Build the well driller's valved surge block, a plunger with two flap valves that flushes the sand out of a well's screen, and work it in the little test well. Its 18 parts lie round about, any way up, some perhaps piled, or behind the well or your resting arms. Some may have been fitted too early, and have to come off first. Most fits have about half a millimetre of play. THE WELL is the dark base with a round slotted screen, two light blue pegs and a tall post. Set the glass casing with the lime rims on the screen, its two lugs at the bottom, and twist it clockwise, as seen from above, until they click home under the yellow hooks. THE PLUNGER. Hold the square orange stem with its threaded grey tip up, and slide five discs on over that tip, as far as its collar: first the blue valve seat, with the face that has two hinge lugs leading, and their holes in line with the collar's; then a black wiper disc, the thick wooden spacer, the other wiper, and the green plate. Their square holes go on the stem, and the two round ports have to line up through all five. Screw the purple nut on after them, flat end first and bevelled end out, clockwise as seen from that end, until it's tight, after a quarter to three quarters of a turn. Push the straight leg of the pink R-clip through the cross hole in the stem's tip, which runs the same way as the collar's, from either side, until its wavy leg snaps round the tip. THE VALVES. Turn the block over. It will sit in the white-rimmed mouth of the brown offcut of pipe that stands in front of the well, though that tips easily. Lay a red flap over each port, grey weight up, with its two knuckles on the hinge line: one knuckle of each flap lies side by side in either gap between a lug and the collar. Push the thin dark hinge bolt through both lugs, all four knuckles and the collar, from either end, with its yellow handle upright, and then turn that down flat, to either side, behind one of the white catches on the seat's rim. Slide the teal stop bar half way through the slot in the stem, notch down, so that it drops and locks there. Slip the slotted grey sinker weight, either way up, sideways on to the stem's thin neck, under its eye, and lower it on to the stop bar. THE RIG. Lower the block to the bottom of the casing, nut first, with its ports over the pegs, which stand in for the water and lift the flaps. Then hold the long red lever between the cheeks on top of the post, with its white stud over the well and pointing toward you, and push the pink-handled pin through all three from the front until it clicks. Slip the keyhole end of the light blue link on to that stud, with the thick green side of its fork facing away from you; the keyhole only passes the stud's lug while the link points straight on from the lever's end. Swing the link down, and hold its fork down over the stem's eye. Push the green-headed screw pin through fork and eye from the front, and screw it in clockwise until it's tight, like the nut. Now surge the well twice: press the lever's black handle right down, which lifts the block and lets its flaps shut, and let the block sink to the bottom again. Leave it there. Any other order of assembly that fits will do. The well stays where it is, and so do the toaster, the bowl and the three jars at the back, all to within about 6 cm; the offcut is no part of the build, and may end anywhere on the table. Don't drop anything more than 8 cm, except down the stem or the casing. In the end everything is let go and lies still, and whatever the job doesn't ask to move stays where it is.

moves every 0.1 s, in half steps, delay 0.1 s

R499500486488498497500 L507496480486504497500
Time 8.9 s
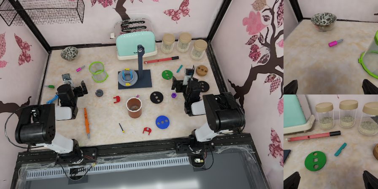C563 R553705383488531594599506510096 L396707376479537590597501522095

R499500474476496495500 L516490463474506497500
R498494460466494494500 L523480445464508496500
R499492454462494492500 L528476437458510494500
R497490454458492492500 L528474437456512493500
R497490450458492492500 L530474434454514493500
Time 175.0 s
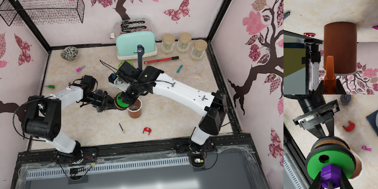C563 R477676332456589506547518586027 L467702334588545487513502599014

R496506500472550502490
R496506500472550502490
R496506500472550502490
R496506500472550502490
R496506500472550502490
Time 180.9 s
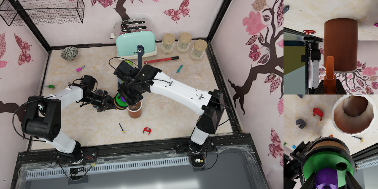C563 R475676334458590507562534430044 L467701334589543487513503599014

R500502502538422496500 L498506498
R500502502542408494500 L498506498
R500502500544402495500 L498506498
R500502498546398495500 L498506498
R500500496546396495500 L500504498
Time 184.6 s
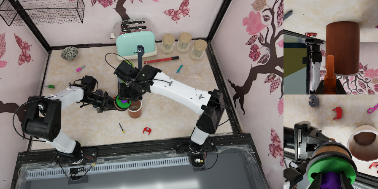C563 R474676334456590507590543506028 L467702333588545486514502599014

R502504500492518500490
R500504500494514500490
R500504500496512498490
R500504500496510498490
R500504500496510498490
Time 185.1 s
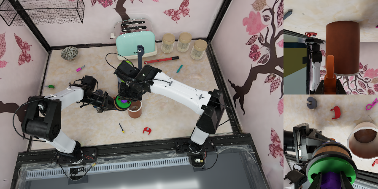C563 R475676334456590507590544500028 L467702333588545486514502599014

R500504500496510498490
R500504500496510498490
R500504500496510498490
R500504500496510498490
R500504500496510498490
R500504500496510498490
R502506500490524499490
R502506500484538499490
R504506498478550501490
R504506498476556501490
R504506498480546501490
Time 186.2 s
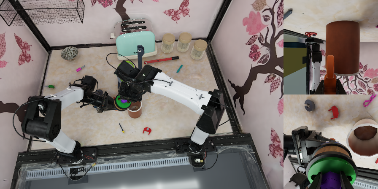C563 R475676334456590508589544488028 L467702333588545486514503599014

R502506498484536499490
R502506498488526499490
R502506498490522497490
R502506498490520497490
R502506498490520497490
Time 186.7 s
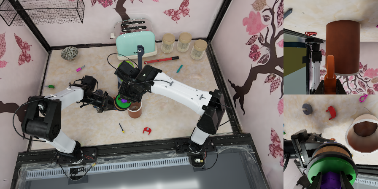C563 R475676335456590509587544478028 L467702333588545486514503599014

R500506498490520497490
R502506498490520497490
R500506498492518498490
R500506498492518498490
R500506498492518498490
R502506498492518498490
R500506498492518498490
R502506498486530499490
R502506498480542499490
R504506496476552501490
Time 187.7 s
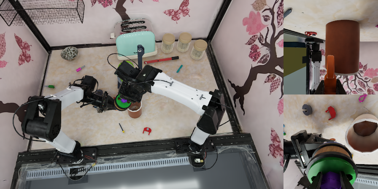C563 R475676335457590509586544475028 L467702333588544486514503599014

R504506496472558500490
R502506498476552501490
R502508498480544499490
R502508498482536499490 L498504502
R502508498484534499490 L498504502
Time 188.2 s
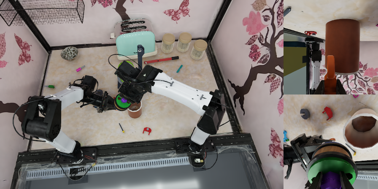C563 R475676335457590509582543463027 L468702333589544486514503599014

R500508498484532499490 L498504502
R500508498484532499490 L498504502
R500506498484532499490 L498504502
R502508498484532499490
R500506498484532499490
R500506498484532499490
R500506498484532499490
R500506498484530499490
R500508498484530499490
R502508498482540499490
R502506498478548499490
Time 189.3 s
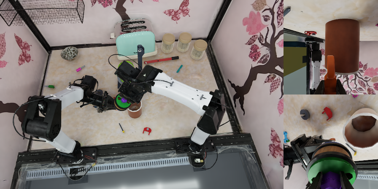C563 R475676335457590510581543461028 L468702333589544486514502599015

R504506498476552501490
R504504498474556501490
R504504498478548501490
R504504498482540499490
R504504498484532499490
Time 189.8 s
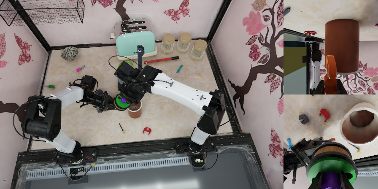C563 R475676335458590510574541447028 L467702333589544486514502599016

R504504498486528499490
R504504498486526499490
R502504498488526499490
R504504498488526499490
R502504498488524499490
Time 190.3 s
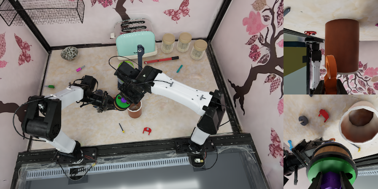C563 R475676335458590511573540444028 L467702333589544486514502599017

R502504498488522499490
R502504498490520499490
R502504498490520499490
R502504498490520499490
R502504498490518499490
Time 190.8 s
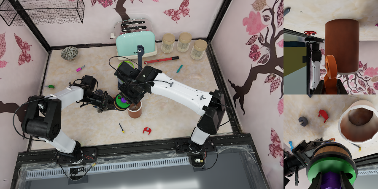C563 R475676335458590511571540442028 L467702333589544486514502599017

R502504498492516500490
R502502498494512500490
R502502500496506498490
hold
hold
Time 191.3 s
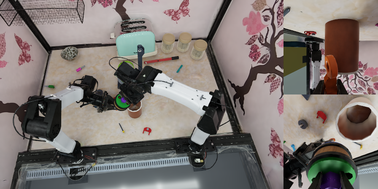C563 R476676335459590511566538435028 L467702333589544486514502599018

hold
R502502500504488498490
R502502500508480496490
R502502498512470497490
R502502498516462495490
R500502498518454495490
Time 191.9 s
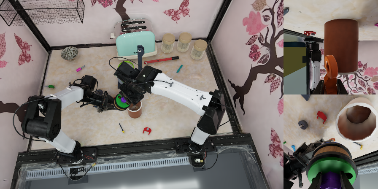C563 R476676335459591511566538435028 L468702334589544487514501599018

R500502496522446495490 L498502494
R500502496520448495490 L498502492
R500502494518450495490 L499502490
R502502494516454495490 L499500490
R502500494516456495490 L499500490
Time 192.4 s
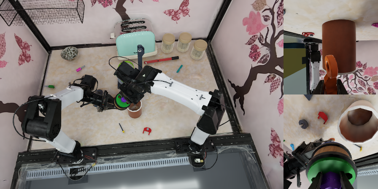C563 R476677336459590512569539439028 L467702335589544488514500599018

R502500494516458495490 L501500490
R502500494516458495490 L501498490
R502498494516460495490 L500498492
R504498496514462497490 L500498492
R504498496514466497490 L500498494
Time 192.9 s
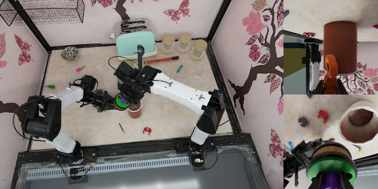C563 R475677335459590511572540443028 L467702334588545487514502599017

R504498496512472497490 L502498496
R504498498510476497490 L502498498
R504498498508480496490
R504498498506486496490
R504498498504490498490
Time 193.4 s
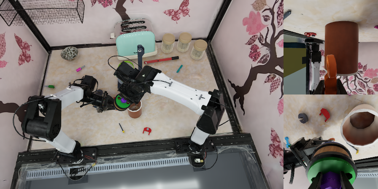C563 R475677335458590510578541453028 L467702333588545486514502599016

R504498498
R504500498504490498490
R504500498508484496490
R504500498510480497490
R504500498510476497490
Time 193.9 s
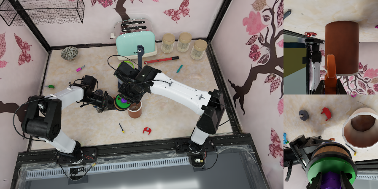C563 R475677335458590510582542462028 L467702333588545486514502599015

R504500498508484496490
R504500498506490498490
R504500498504494498490
R504500498
R504500498
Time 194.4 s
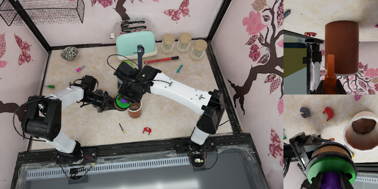C563 R475677335458590510585543469028 L467702333588545486515501599014

R504500498
R504500498
R506500498
R504500498
R504500498
R504500498
R504500498
R504500498
R504500498500500498520
R504500498500500498520
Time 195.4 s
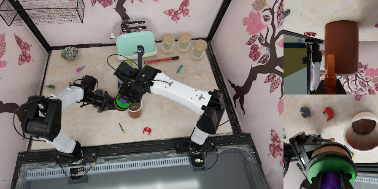C563 R475677335458590510585543470028 L467702333588545486515501599014

R504500498500500498519
R495496510 L502500496
R495496510504504504500 L502500496
R495496510504504504500 L502500496
R510478505502504502500 L502500496
R522458499500504500500 L500500496
R526436501502504502500 L500500496
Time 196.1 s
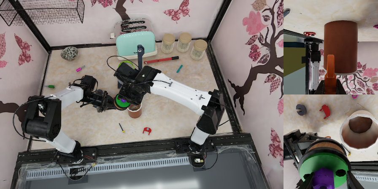C563 R476677333460591507587540472047 L467702334589544487514502599014

R530420504504504502500 L498504498
R527436510506504502500 L496514500500502506490
R519454515508506504500 L494516500500500508490
R509468523512506507500 L496516500502502508490
R496468530513506511500 L498516500502502508490
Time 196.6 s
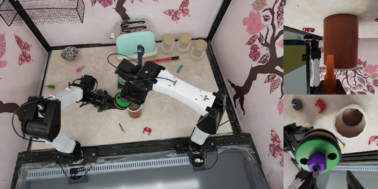C563 R480671329463593502589536471048 L468700334590541487514501599014

R496468532515508511500 L498514500502502508490
R496468534515508513500 L498514500500502506490
R492468532515506513500 L500510498
R488470531515506513500 L500506498
R485478525511504511500
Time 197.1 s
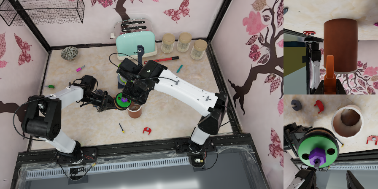C563 R482669330463593503589536471048 L467702334589544487514501599014

R483488517508502508500
R487496511504502506500
R492500506
R496502502
R500504500
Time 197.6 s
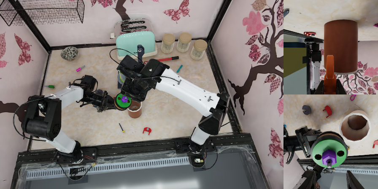C563 R480666332459591508586542472048 L467702334589544487514501599014

R502506498
R502506496
R502506496
R502506496
R502506496
R502504496
R502504498
hold
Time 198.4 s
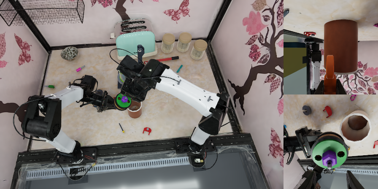C563 R480667333459591508586542471048 L467702334589544487514501599014

hold
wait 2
R501516520492506492485
R500534542487514485485
R500552562481520479491
R498568568477522475500
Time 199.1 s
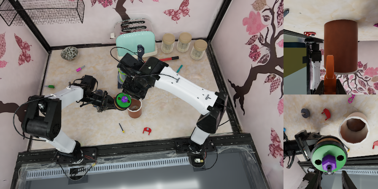C563 R480668336461592508586539467033 L467702334589544487514501599014

R502574562477522475500
R507570558477522477500
R509570551479520481500
R511574549479520481500
R512582543481518483500
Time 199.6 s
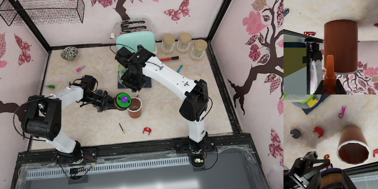C563 R481682351474597502584523450033 L467702334589544487514501599014

R508586541481516483500
R506590536485514487500
R502594534487512489500
R502592528488510491500
R503590518488510491500
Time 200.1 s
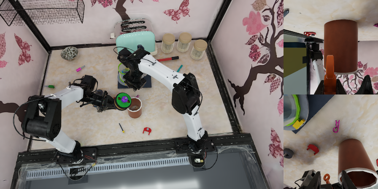C563 R483696359482598496580512441033 L467702334589544487514501599014

R503582512490508491500
R502560506492504494500
R504552502492504494500
R508550500492504494500
R512554497490504491500
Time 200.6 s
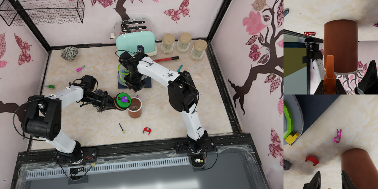C563 R483705361483598495577510438033 L467702334589544487514501599014

R512554497488504491500
R512550497490504491500
R512548497490504491500
R512548495488502491500
R510546495488502491500
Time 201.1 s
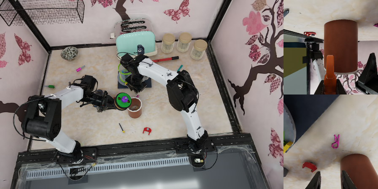C563 R484709362484598494577509436033 L467702334589544487514501599014

R510542493490502491500
R510536493490502491500
R509530490490500491500
R508528492492500494500
R506528492492500494500
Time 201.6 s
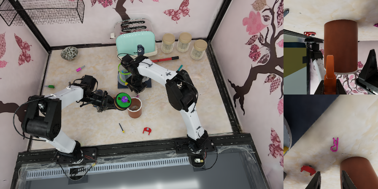C563 R485712362485599493576507436033 L467702334589544487514501599014

R508528492492500494500
R508524492492500494500
R506516494494500494500
R504506494
R502500496
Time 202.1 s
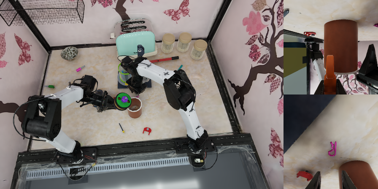C563 R485715361487599490576504435033 L467702334589544487514501599014

R500496498
R500496500
R498496500
R498496502
R496496502
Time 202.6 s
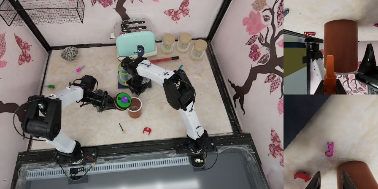C563 R486716361488599489576502435033 L467702334589544487514501599014

R496496502
R496496502
R498498502
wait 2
R496518502500502504500
R492534502
R492536502
R496544496
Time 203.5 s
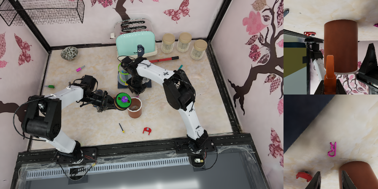C563 R485716362487599490576504435033 L467702334589544487514501599014

R498546496
R498546494500500502500
R498536498
R498532498
R496530498
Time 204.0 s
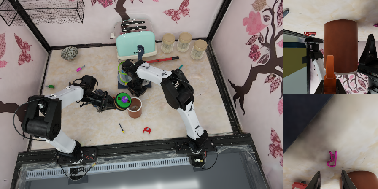C563 R485722361486599490576504435033 L467702334589544487514501599014

R500532494
R500534492
R501534490
R499530490
R501524490
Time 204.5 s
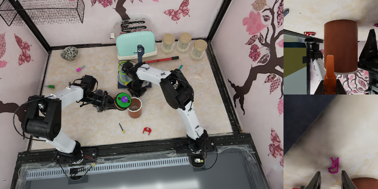C563 R485725362485598491575505434033 L467702334589544487514501599014

R501518490
R501516490
R501516490
R501516490
R500512492
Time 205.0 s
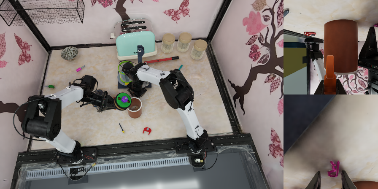C563 R485727361485598491575505434033 L467702334589544487514501599014

R500508496498500500467
R500504498498500500467
R500504500498500500486
R498504500500500500486
R498504500500500500486
R498504500
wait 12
R502480498
R502456496498500498490
R509432490
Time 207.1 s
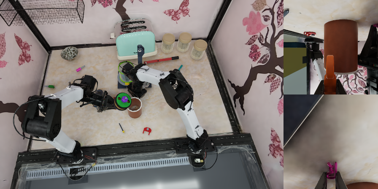C563 R485727360486598489575504434015 L467702334589544487514501599014

R513408489
R525388481
R533370478
R537352476
R540344474506500504490
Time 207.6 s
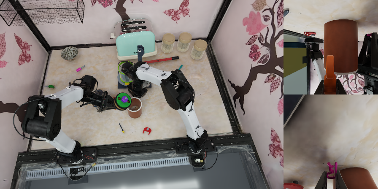C563 R487720357489598486576499435015 L467702334589544487514501599014

R538350468506498506490
R538358464506496506490
R533364456508492508490
R527364449507488512490
R519364443511482517490
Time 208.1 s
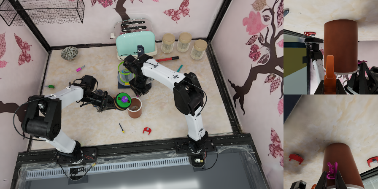C563 R491700351486598487577502436015 L467702334589544487514501599014

R514366439511478519490
R510370436513474521490
R508374434513472523490
R506378432515472523490
R506378432517472525490
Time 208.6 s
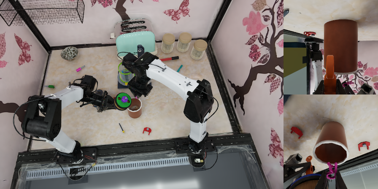C563 R489685341479597489584512446015 L467702334589544487514501599014

R498382430516468527490
R492390427516466529490
R474412432520466533490
R463430440520468533490
R466444456518474531490
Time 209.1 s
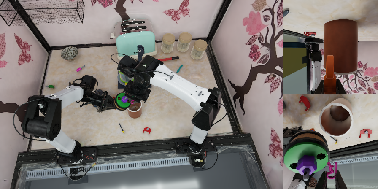C563 R484672328469595490590526465015 L467702334589544487514501599014

R470460468516478529490
R477468477515482525490
R483466477515484523490
R485460481513486523490
R491456483513488523490
